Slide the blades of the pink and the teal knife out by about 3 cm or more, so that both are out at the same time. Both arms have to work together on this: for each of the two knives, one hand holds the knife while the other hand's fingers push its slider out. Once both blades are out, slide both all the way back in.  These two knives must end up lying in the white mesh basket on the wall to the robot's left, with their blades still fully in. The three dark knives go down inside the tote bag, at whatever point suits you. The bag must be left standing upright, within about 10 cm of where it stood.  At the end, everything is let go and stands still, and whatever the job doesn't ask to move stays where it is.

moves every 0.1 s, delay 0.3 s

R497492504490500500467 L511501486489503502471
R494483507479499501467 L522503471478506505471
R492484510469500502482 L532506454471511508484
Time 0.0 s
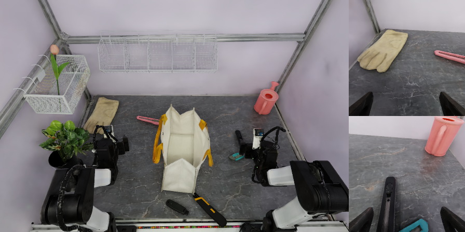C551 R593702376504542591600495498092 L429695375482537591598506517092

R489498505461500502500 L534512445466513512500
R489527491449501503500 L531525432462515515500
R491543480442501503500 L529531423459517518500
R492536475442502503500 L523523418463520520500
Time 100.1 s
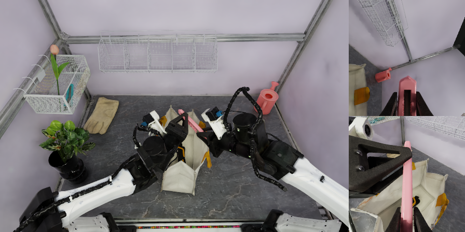C551 R520638342430544556565506576017 L510630354545491589526406477025

R512513497499504496500 L491500504500495499490
R510513497498504496500 L491499504500495499490
R509513497498504496500 L492499504500496499490
R488509491497501497500
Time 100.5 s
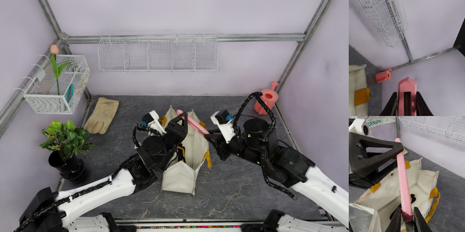C551 R526637341432541560567505574017 L509630355544491589526406477025

R464505485496498498500 L510500494501505500490
R456503485496497498500 L512502494500506501490
R460496489497498500500 L510502495500506501490
R479496494 L509502496500505501490
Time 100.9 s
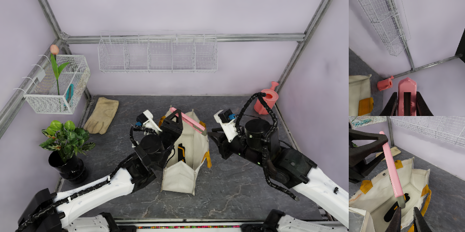C551 R528637342437542565572502569017 L504629357535490593527406480025

R491492494499500503500 L508502497500504501490
R501496485499499504500 L505502498
R507503476499498503500 L503502499
R513508468499497503500 L501503500
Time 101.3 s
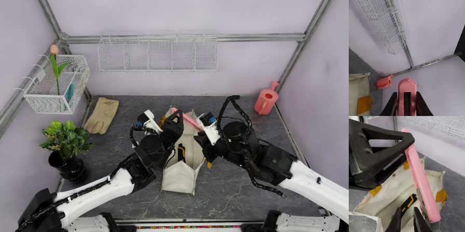C551 R517639340438546563572500570017 L505629357538490592526406479025

R516512465498497502500 L500503501
R516512472501499505500 L500502501
R515513478504500508500
R511510487506501510537
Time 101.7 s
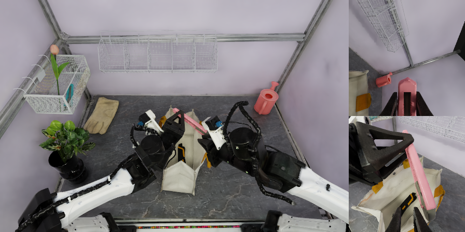C551 R521638336437543565572501569017 L506629356540490591526406478025

R505500494508501513537
R497492497507500511520
R492492496504498508500
R491493495502497506500
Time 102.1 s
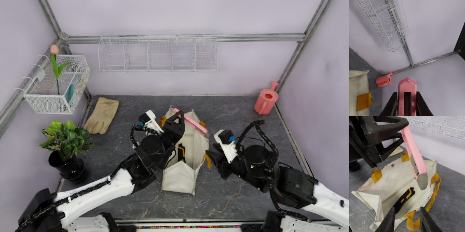C551 R529643330437537568574501567043 L506629356540490591526406478025

R491496494501496504500
R491499493500495503500
R491502493500495502500
R492502493499496501500
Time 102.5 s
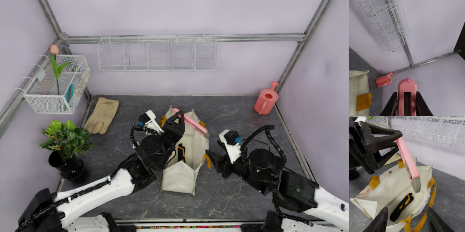C551 R530640331437529572576502565053 L506629356540490591527406478025

R494502494499496501500
R497500497
hold
hold
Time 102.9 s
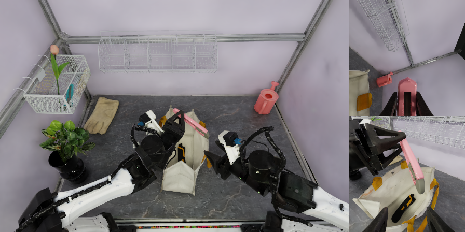C551 R528640330435528571574503567053 L506630356540490591527406478025

hold
hold
hold
hold
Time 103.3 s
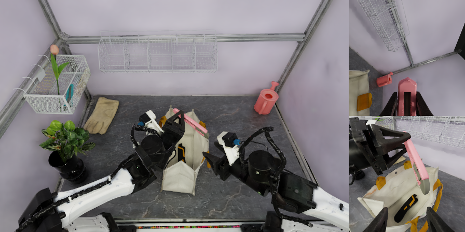C551 R527640329433528569573504569053 L506630356540490591527406478025

hold
R507501512498492492487
R513502523496483485487
R514500524496480482492
R503499510496474483500
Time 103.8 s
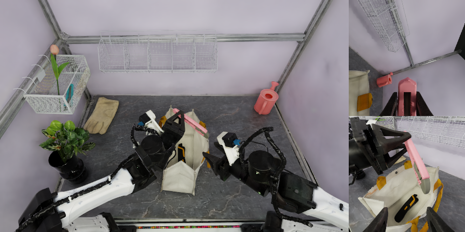C551 R528641330432529568572504570048 L506630356540490591527406479025

R480503498496475487500
R469499499497481492500
R465493501498488495500
R466488503500492497500
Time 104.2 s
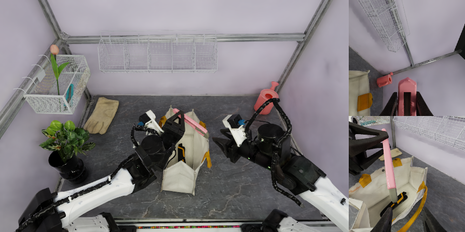C551 R533639341431541560565498576040 L506630356540491591527406479025

R472487493502495499500
R478491487
R482495480
R483495478
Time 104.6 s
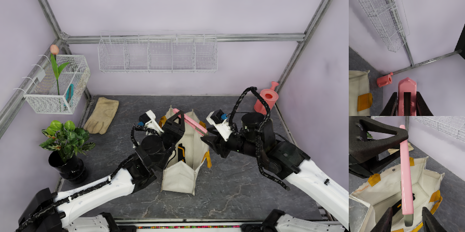C551 R523640342427546551557499582040 L506630356540491591527406479025

R482494475
R482495473500495502500
R485495479499494502500
R488496484499494502500
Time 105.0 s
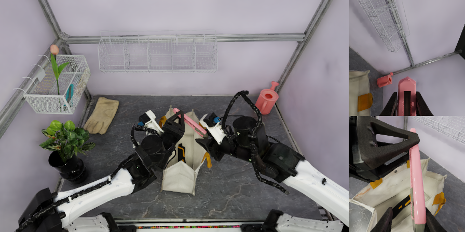C551 R519639339431547556561495579040 L506630356539490591527406479025

R491496487499494502500
R491496487500494502500
R502500482500493502500
R513504477500493502500
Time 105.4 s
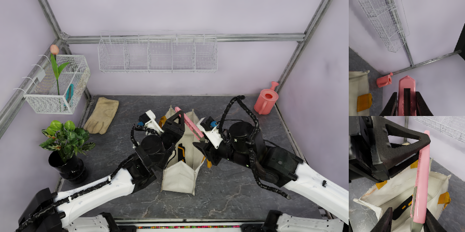C551 R518639337431546556561495579040 L506629356539490591527406478025

R521507475500495502500
R525508477500497502500 L497499502
R521507487501506506514 L497498502
R516508496502515510514 L498498501
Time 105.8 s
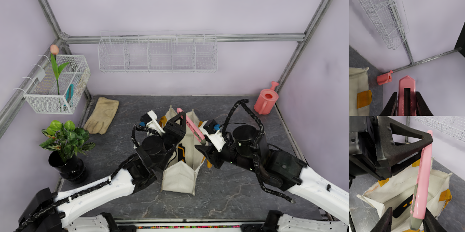C551 R521640332428544554559496581040 L508630355542491590527406478025

R510504504503519513508 L499498500
R507496511504522514500 L499498500
R508490515504519511500
R507489514503514508500
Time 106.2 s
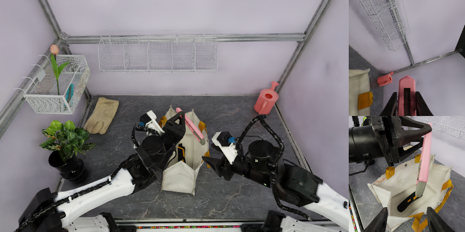C551 R525642326426539556560499580053 L507630356540491591527406479025

R508491513502510505500
R506494509502507503500
R505497507501506501500
R505499506501505500500
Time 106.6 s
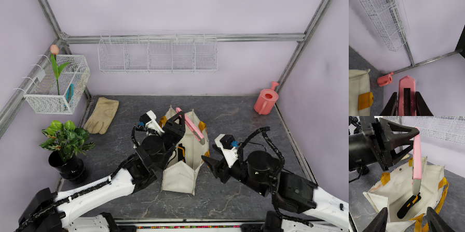C551 R526641327431530566570504572053 L507630356540491591527406479025

R504500505501504500500
R502500503
R501501502
hold
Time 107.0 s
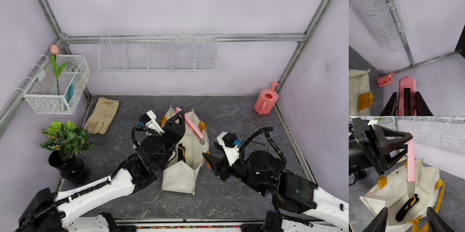C551 R527640329433528569572504569053 L507630356540491591527406479025

hold
hold
R516494501500505499516 L478486505501496504490
R531487503500510499516 L456473511502492509490
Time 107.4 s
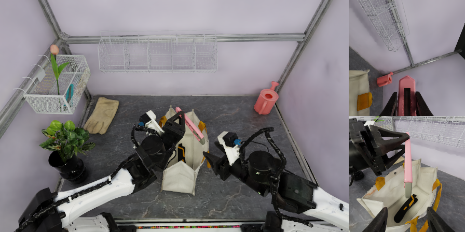C551 R528640329434528570573504568053 L507630356540491591527406479025

R546481503500514499509 L438464522502489516490
R553476504500517500500 L434462527502488521490
R555476505499518499500 L439475532498490527490
R554480505498518498500 L445491535493491532490
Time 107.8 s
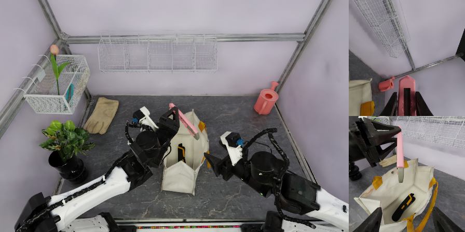C551 R532639329437528573576504565069 L498624360534490594531407479025

R544488504497515497500 L446498535490493534490
R535494502497512496500 L447499535488495534490
R522499499497506496500 L445499532487497533490
R514500498498503497500 L444498529487499532490
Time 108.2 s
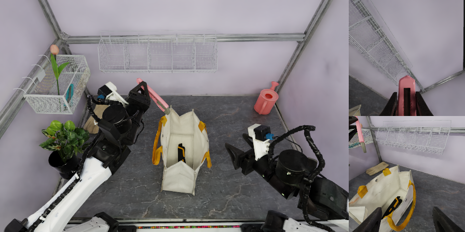C551 R548629331450523583586506550069 L472607371517489598550416482025

R508499497 L443497524487501531490
R505498497 L443496522487502530490
R504497497 L442495519488504529490
R504496497 L442494517489506528490
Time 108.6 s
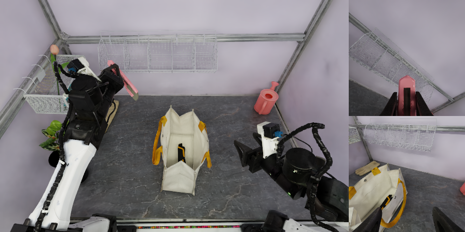C551 R554629332457526587590504543069 L444597383505499600576435496025

R504496498 L440494514490507527490
R503497499 L440494512492509526490
R501499499 L440498510494510525490
L440502509496511524490
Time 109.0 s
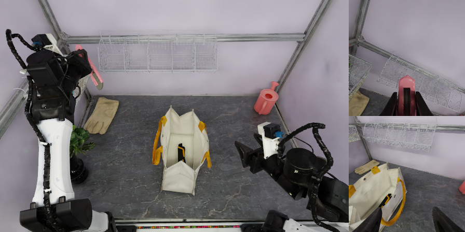C551 R555629332458527586590504543069 L419588389500504600591458502025

R498500499 L455523514492511516490
R498499500 L470541519488510509490
L488562524482509500490
L497570526479508495490
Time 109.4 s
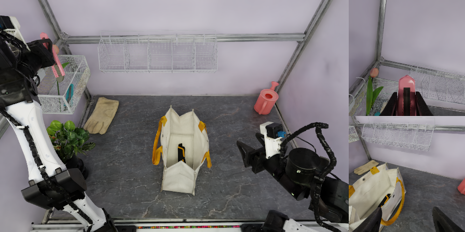C551 R556628331458527587591504542069 L397582391500504600598480500025

L499571523478505493490
L500570520477504492490
L501565515479503492490
L501560511480502492490
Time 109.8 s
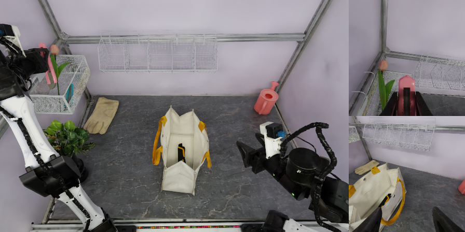C551 R556628331458527586590504543069 L388598398506519598598481498025

L501554508482501493490
L501548507484501494490
L501541506486501495490
L502536506488501496490
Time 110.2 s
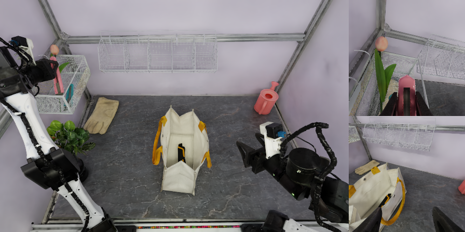C551 R556628331458527586590504543069 L388612401510533594597474499025

L502530505490500497490
L504527504491501497490
L503521503493501498490
L503519503494501498490
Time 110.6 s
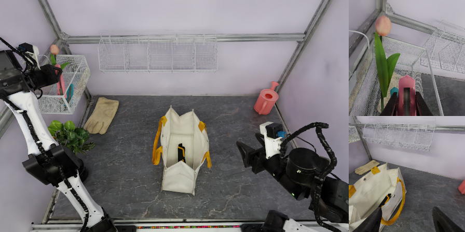C551 R556628331458527586590504543069 L387620403511542590596471502025

L503517503495501498490
L503515503495501498490
L503515503495501498490
L503515503495501498490
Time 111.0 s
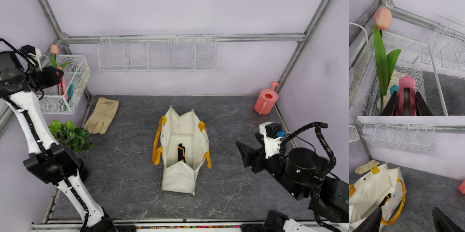C551 R555628331458527586590504543069 L387622403512544589595470502025

L503515502495500499490
L502511501497500499490
L501509501
L501508500
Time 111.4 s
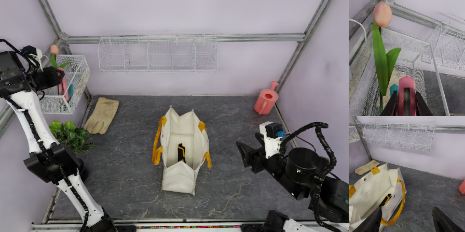C551 R555628331458527586590504543069 L388624403513546588595469502025

L501506499
L501506499
L500504498
L501499498
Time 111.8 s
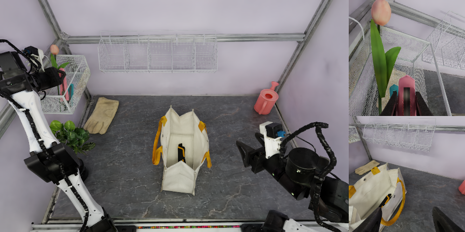C551 R555628331458527586590504543069 L388625404513547588595470502025

L501495499
L500493500
L500492500
L500491500503500501490
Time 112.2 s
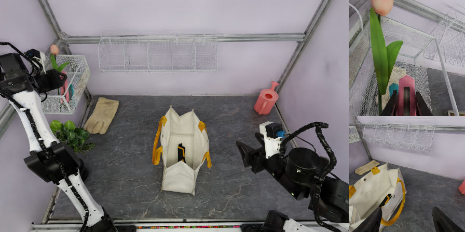C551 R555628331458527586590504543069 L388628404513550586595468504025

L500491500503500501490
L500495500
L500498500
hold
L500498500
L500498500501500500514
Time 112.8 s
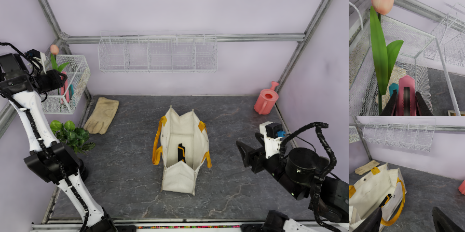C551 R555628331458527586590504543069 L388629404513549586595468504025

L500498500501500500505
hold
L500498499500500500495
L501498499
